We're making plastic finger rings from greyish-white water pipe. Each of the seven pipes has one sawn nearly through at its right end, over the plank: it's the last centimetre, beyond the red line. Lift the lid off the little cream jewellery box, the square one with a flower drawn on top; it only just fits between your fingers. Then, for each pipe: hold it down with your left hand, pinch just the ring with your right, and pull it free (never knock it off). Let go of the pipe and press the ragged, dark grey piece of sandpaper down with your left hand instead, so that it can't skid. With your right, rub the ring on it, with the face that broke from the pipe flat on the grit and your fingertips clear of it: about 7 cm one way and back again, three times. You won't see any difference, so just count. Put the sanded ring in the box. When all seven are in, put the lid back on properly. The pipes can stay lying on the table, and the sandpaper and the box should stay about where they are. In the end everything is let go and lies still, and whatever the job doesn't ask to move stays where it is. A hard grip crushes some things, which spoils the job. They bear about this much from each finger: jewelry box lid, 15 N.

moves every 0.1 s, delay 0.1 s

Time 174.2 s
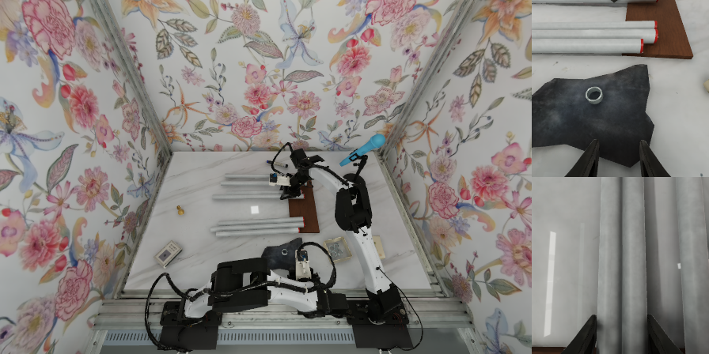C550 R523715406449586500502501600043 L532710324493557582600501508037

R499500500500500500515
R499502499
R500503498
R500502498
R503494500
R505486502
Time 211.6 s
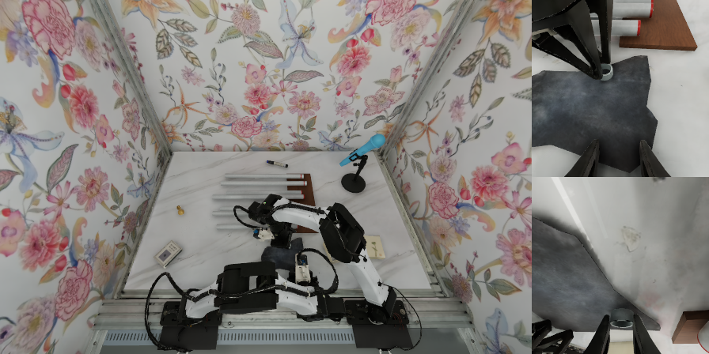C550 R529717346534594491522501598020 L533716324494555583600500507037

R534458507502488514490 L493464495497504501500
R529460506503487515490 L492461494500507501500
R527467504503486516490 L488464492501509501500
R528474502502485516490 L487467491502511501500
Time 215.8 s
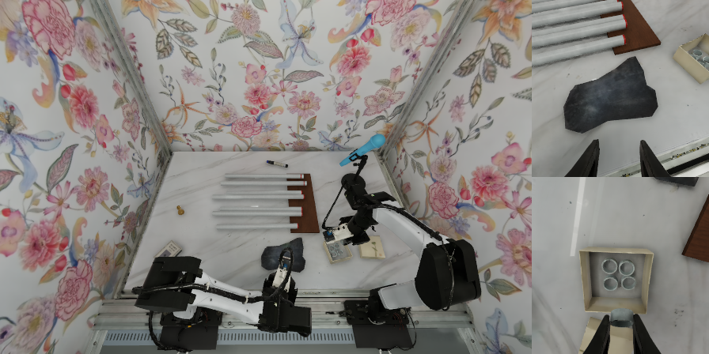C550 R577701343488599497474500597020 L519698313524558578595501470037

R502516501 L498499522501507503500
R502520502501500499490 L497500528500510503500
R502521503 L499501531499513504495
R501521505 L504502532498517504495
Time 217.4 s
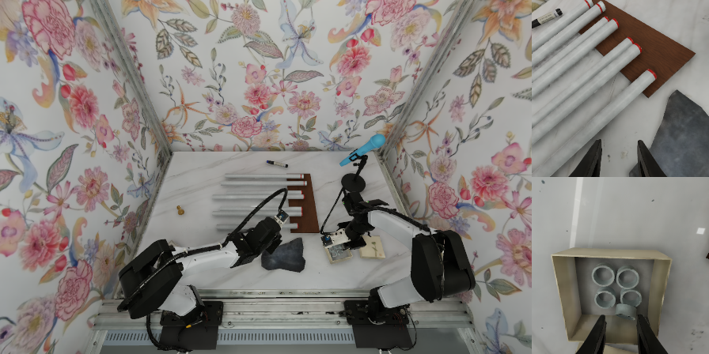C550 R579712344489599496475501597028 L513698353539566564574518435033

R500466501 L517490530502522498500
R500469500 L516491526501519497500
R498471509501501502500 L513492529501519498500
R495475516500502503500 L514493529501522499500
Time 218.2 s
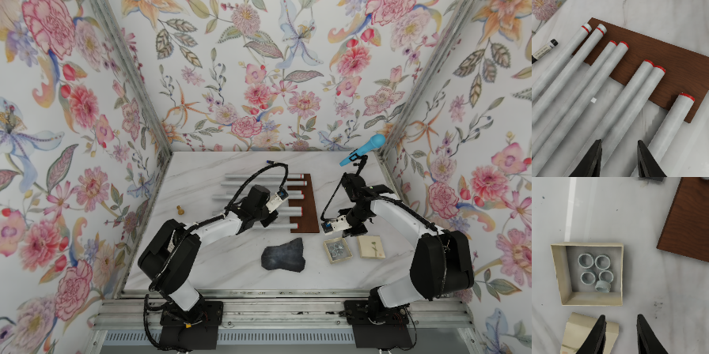C550 R577699352487599500476497597028 L514694376550568553554523419033

R485488536501504509508 L508498525500518499500
R484489537502504510508 L508499522499518500500
R483490542502505511505 L508499523499518500500
R487491530502504509500 L508500514499515498500
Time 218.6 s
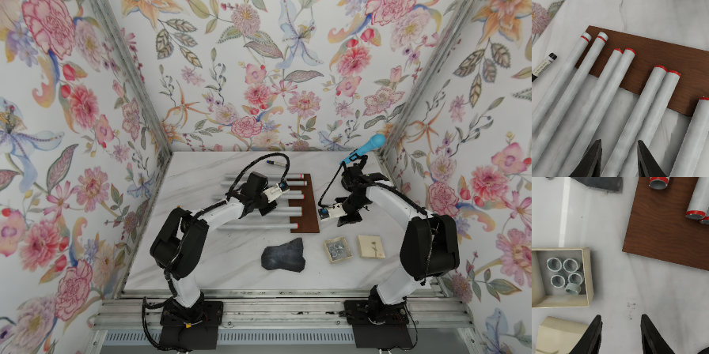C550 R574698364481598501479494598035 L514694386554570547543526413033

R486491531502504510500 L507501512499515498500
R485491535503505510500 L507503513498515499500
R483492545503505511500 L507501521499516499500
R486493536503505510500 L506502516499513498500
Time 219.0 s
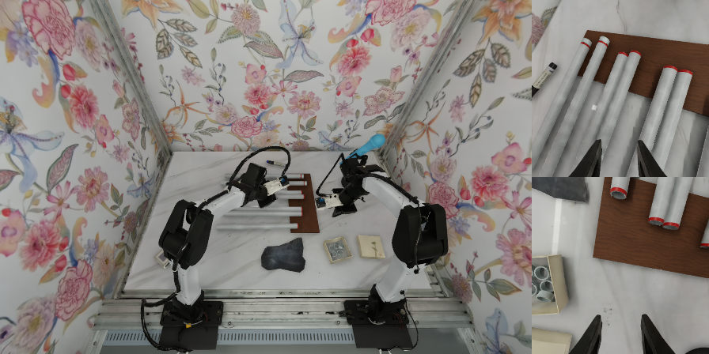C550 R570697374474597504482491598035 L515693393556572542533527409033

R486494536503505510500 L505504514498513498500
R485493538503505511500 L506505514498514498500
R483493547504505512500 L506504520498515498500
R486494537503504510500 L505504514498513497500
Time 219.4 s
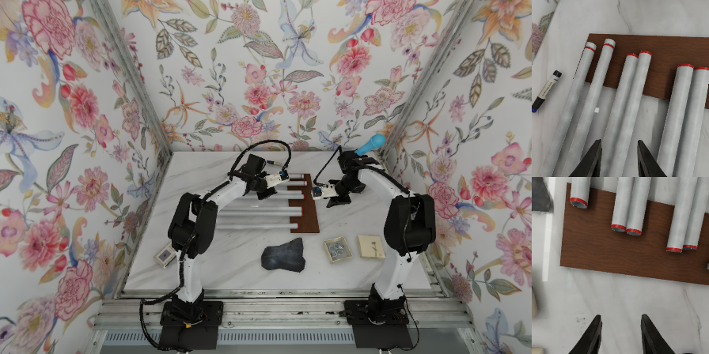C550 R567697385468594507486488598035 L515693400557573537524528407033

R486495536502505510500 L504506512497513498500
R484495538502505511500 L505507512497513498500
R483496546503505512500 L506508518498514498500
R487497533502504510500 L504509511497511497500
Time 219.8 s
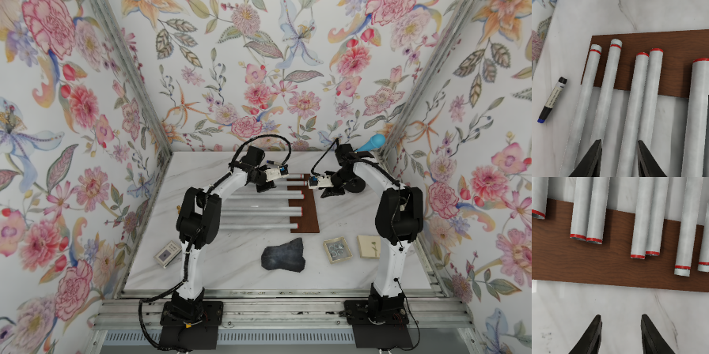C550 R563698397461592511490484598035 L515694408558575533515530406033

R487499532501504510500 L502512510496511497500
R486498535502504510500 L503514511496512497500
R485498540503504511500 L505513515497512496500
R486504535502504510500 L504517513497511497500
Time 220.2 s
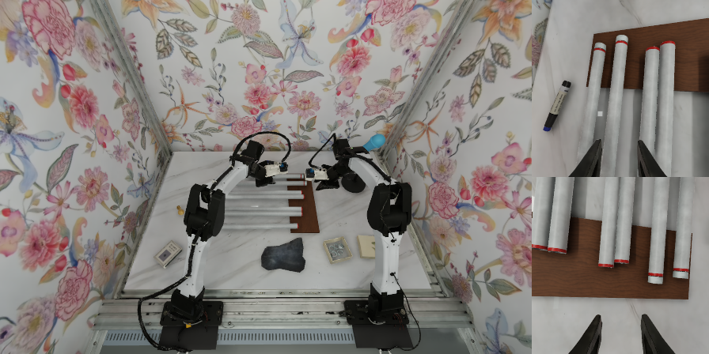C550 R560699408456589514494482598035 L515695414558576529507530405033

R488506529501504509500 L503519507496510497500
R489505526501503508500 L504518505496509496500
R490502523502503507500 L505515503496508495500
R492502516501502506500 L505515502496506494500
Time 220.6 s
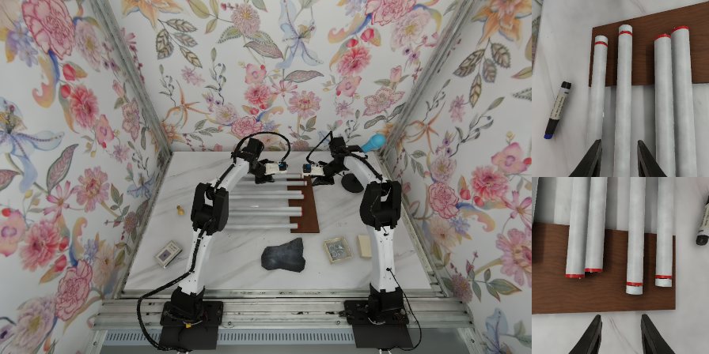C550 R558703417452586516498481598035 L514700419557578525501530405033

R493503510501502505500 L505514500496505494500
R494503509501501505500 L505513499496504494500
R494504508501501505500 L505512500497504493500
R494507507501501504500 L505512501498503493500
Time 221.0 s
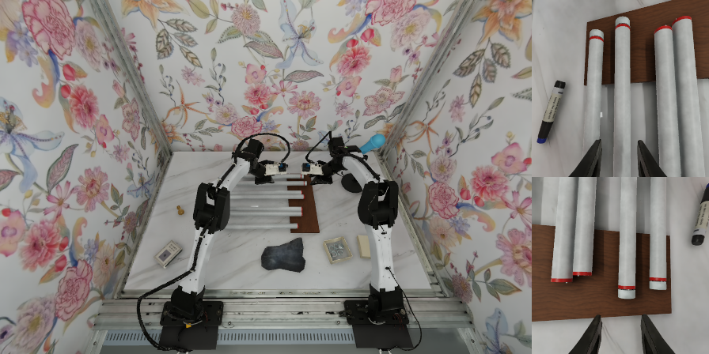C550 R557705419451586517499481598035 L514703419557579523499529404033

R495509507501501504500 L505512502498503493500
R495509506500500504500 L505513502498503493500
R495508504500500504500 L505514501497503493500
R495506503500500504500 L505512501498503493500
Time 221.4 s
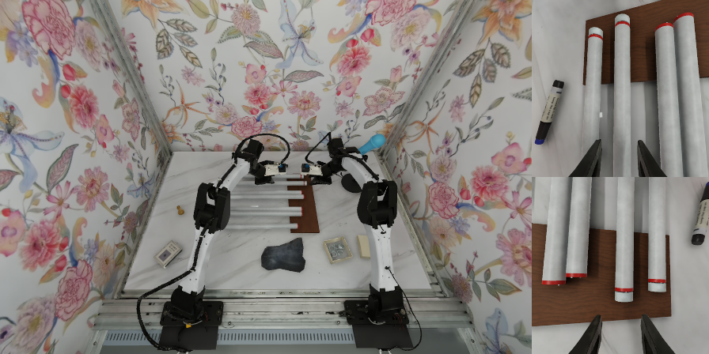C550 R557707420451585517500480598035 L514704420557579523498529404033

R495501504501500504500 L506509501498503493500
R495499503500500504500 L506507501499503493500
R496499503500500503500 L506507501498503493500
R496499503500500503500 L506507501498503493500
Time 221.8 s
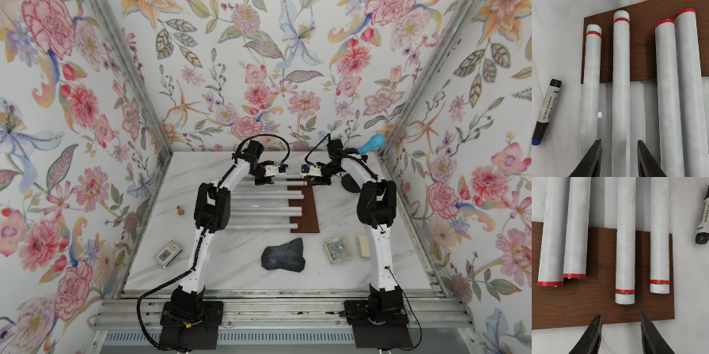C550 R556708420450585517500480598035 L514705420557579522498528404033

R496499503 L505507500498503494500
R497498503 L504503500499502495500
R498496503 L504497499500502496500
R499496503 L504496499
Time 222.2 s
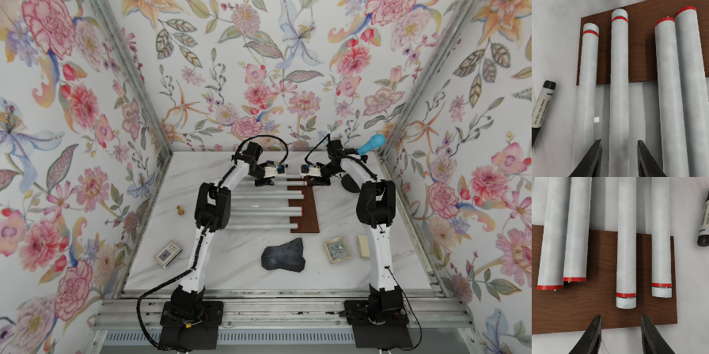C550 R556709420449584516500481598035 L515707420561577520498527404033

R500498502 L502498498
hold
hold
hold
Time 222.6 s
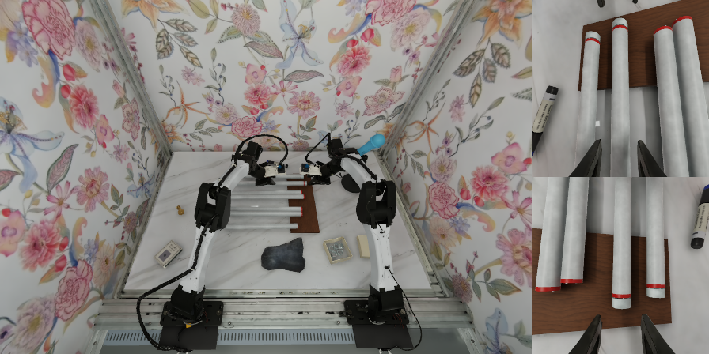C550 R555708421448584517500480598035 L515706420563575519498527404033

hold
R500505500 L499504499500499501500
R500509501 L498509500
R500513502 L499513502
R500515502 L499511505
R500514501 L499511506
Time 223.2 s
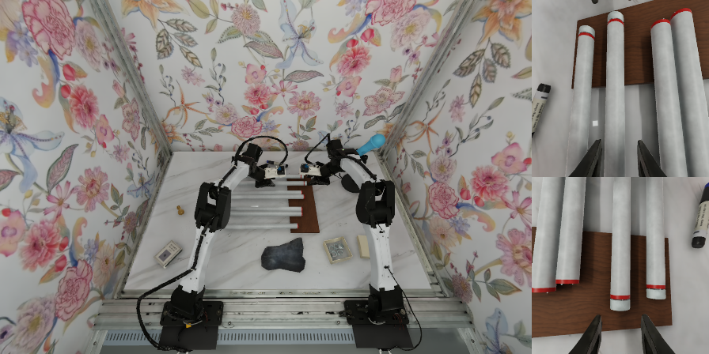C550 R555709422448583518500479598035 L515709419563576519498526403033

R499512501 L499514505
R498509500 L498518504
R497509499 L498520504
R497507498 L498516503
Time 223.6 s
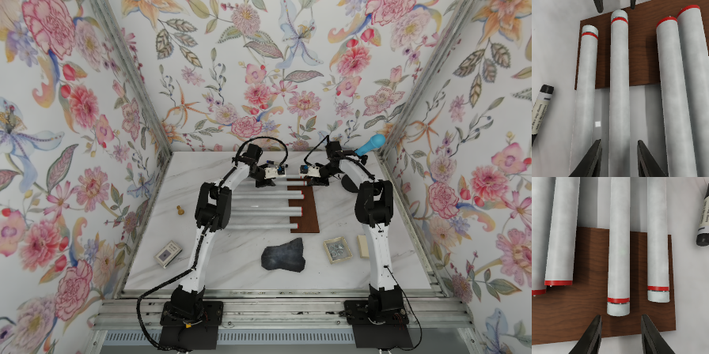C550 R555712423448583518501479598035 L516710421563575520498528404033

R496508498 L498511503
R496510497 L498506503
R497510497 L498505503
R497508497 L497505503
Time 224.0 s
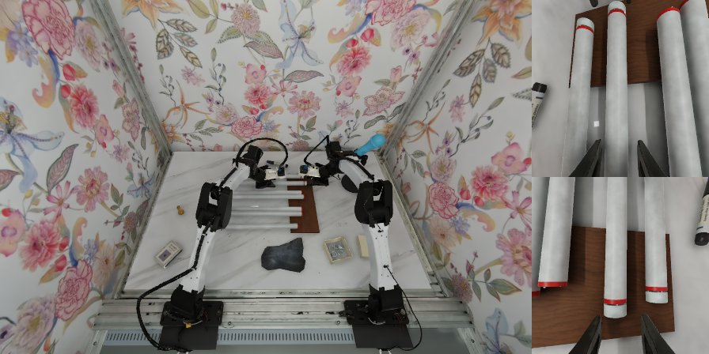C550 R555713423448583519501479598035 L516712421563575519498527404033

R497506496 L498506502
R497505496 L498505502
R497505496 L498505502
R497505496 L498504501
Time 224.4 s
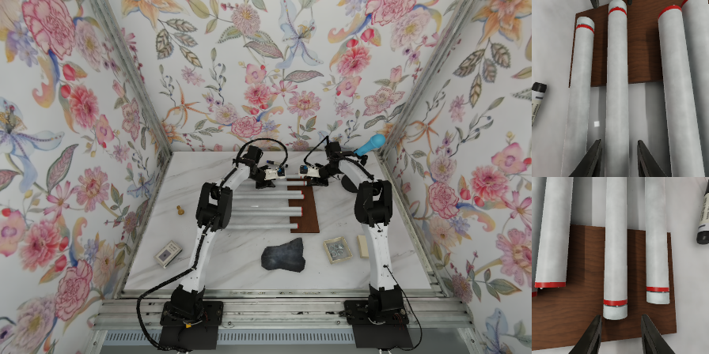C550 R555713423448583519502479598035 L516713421563575520498527404033

R498505496 L498502502
R498504497 L498499502
R500502498 L499499501
hold
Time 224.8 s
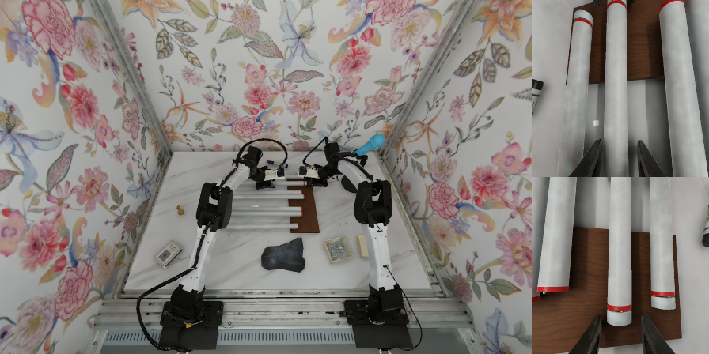C550 R554714423448583518501480598035 L515714421562576520498527404033

R502501500
hold
hold
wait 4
R499499500 L501499500500499500467
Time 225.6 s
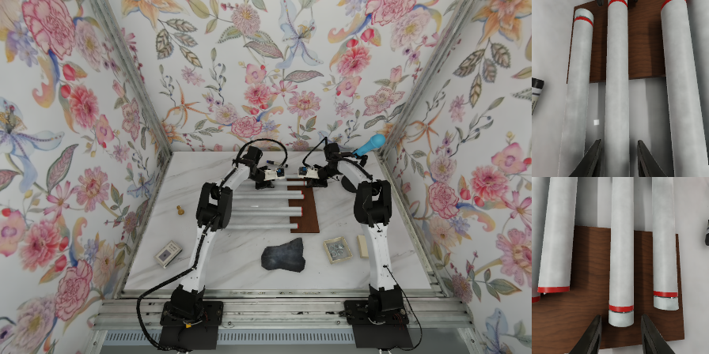C550 R554715422448584517501480598035 L515714422562576520498527404033

R497498500 L501499501500499500467
R497498500500500500464 L500500500499499500480
R497498500500500501464 L501499500499499500480
R497498501501500501480 L501499499499500500480
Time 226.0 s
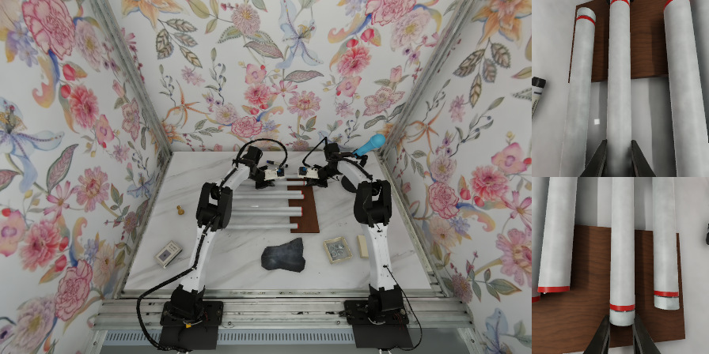C550 R554715422448584517501481598020 L515714422562576521499527404021

R497498501501500501480
R497498501500500501480
R500498501 L498499499
R502497501 L495500499
R506497501 L493500499
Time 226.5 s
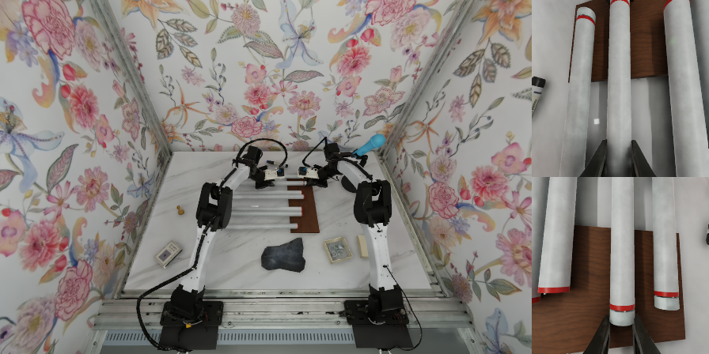C550 R554715422448584517501481598020 L515714422562576521499527404022

R509497501 L490500499
R511497500 L487500499
R513496500 L486500499
R514496500 L486500499
R514497500 L489500499
R514497501 L492500499
R514497501 L495500499
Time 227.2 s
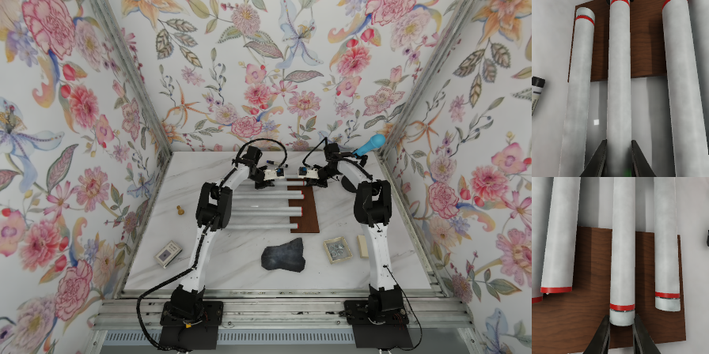C550 R554715422448584517500481598020 L515714422562576520498527404022

R514497501 L498500500
R514497501 L497500500
R512497501 L496500500
R510498502 L494500501
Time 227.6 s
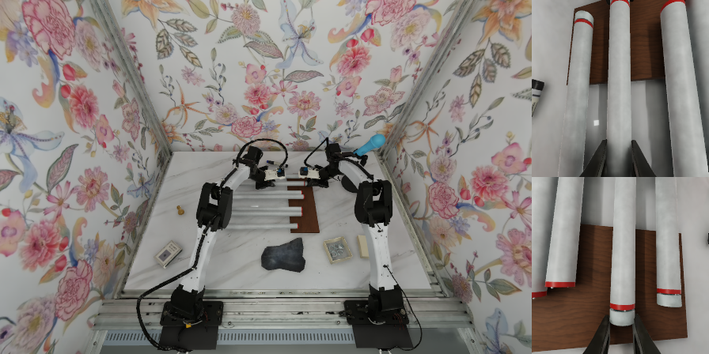C550 R555715421446583515500482598020 L516714421563576520498527404022

R508498503 L492501501
R506498503502501498490 L491501501
R506499503502501498490 L491501501
R505499503501501498490 L491501501
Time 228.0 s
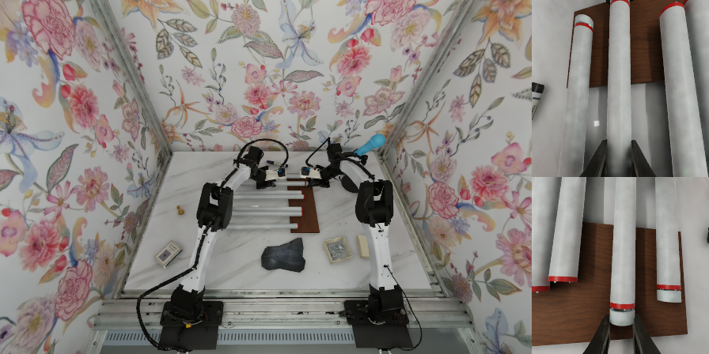C550 R556714421446582515499482598020 L516714421563575520498527404022

R505499503 L491501501
R504498503 L492501501
R504498502 L492501501
R503499502 L493501501
R495496500
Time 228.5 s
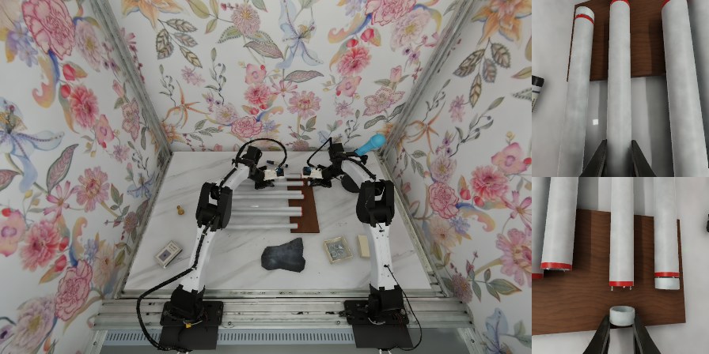C550 R558715422448584516501481598020 L514714422562576520499526403022

R481495496501497503490 L510499496
R479495495501496503490 L514499495502503500490
R481495496500496503490 L514499495502503500490
R487496496500498503490 L513499495
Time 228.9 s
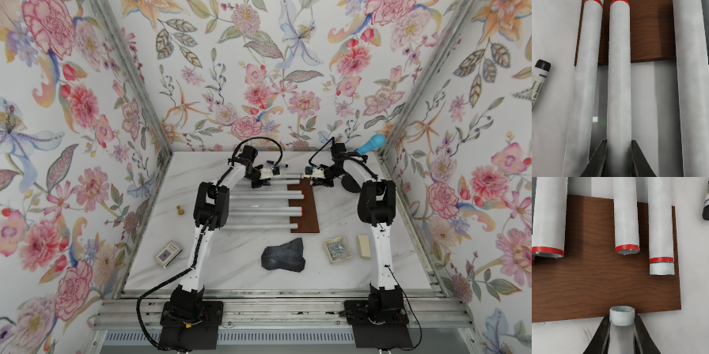C550 R561715423450585518502480598020 L510714423561576521501526403022

R494495498 L508499496
R499496499 L503499497
R500496500
R500497500
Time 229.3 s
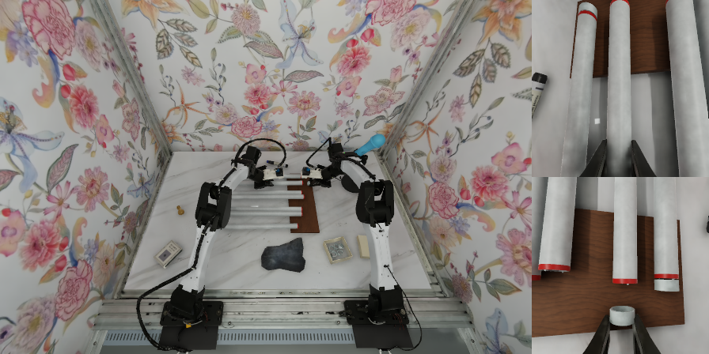C550 R558715422449584517500480598020 L513714422562576521499528404022

R499497500
hold
hold
hold
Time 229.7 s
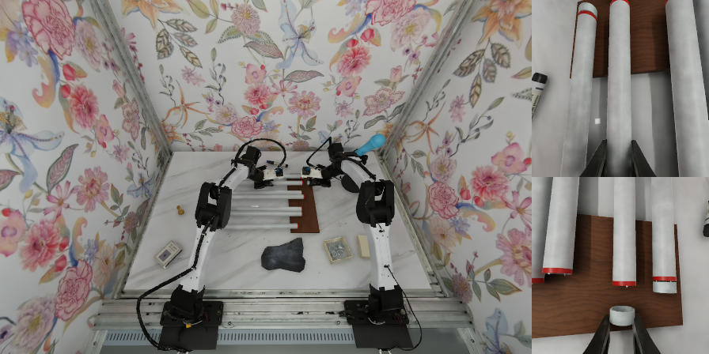C550 R557714422448583517501480598020 L513714422562576521499528404022

hold
hold
R501495498 L499500497
R501488497 L499499494
R503482492499500498490 L499499493
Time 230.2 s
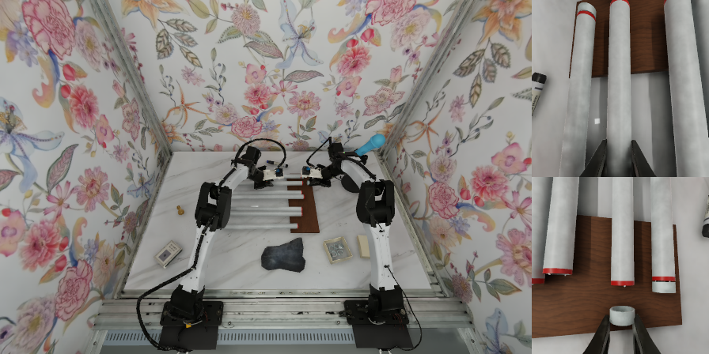C550 R557714422447583517501480598020 L513714422562576521499527404022

R506478486499501496490 L500500495
R508479480498501495490
R509484477497502493490 L501499502
R510491476496503491490 L502499503501500499514
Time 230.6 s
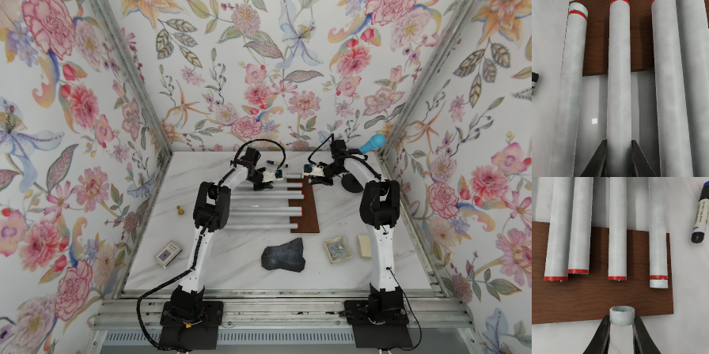C550 R558706418448584518501479598020 L513714419562576520499526403022

R510498475495503489490 L502499503501500499513
R509501473495503488490 L502492503501500500511
R506501472496503488490 L501485503
R504501471496503488490 L500475503
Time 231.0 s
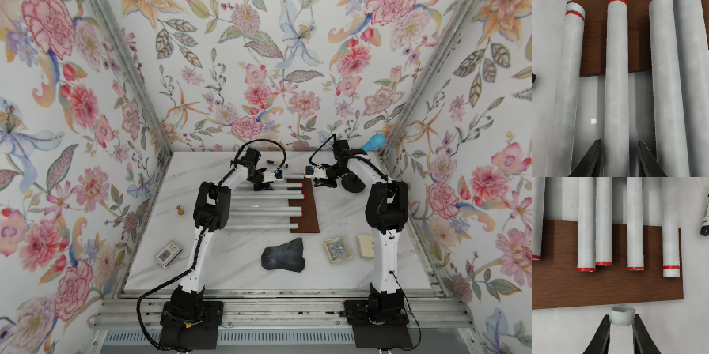C550 R560702411454587516502483598020 L513715418561577518499524403034

R504501473497503488490 L500465503503499499500
R503502476497504487490 L498456502504499498500
R503504476497504487490 L496448501505499498500
R503504476497504487490 L494445500506499498500
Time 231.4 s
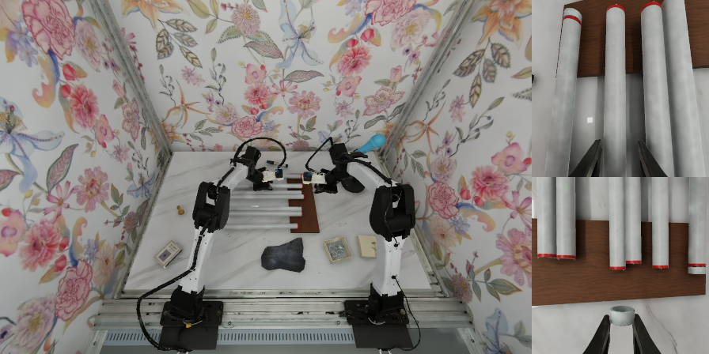C550 R559701401462591514503486599020 L512711416561578516498522402034

R503505475497504487490 L491447500506499498500
R504504476498504487490 L489453500505499498500
R504504476498504488490 L487460498504500499500
R504504476498504488490 L488468493503497498500
